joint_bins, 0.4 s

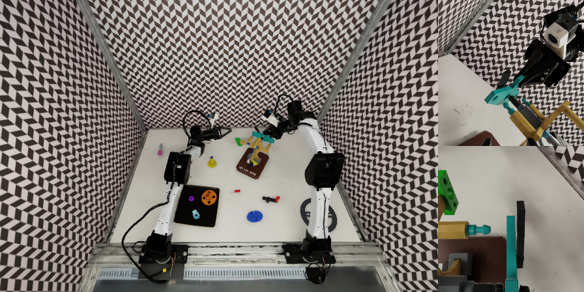R joints 1 130 128 -60 -39 -48, 535 -182 181, 35 62 -71, 86 -51 -2, 8. L joints -13 157 119 64 68 -67, 563 13 169, 11 -98 16, -74 3 67, 24. Camera -120 56 881, 63 1 -78, 0 -100 -2

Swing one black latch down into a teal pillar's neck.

128 129 129 127 128 128 0 128 128 128 128 128 128 68
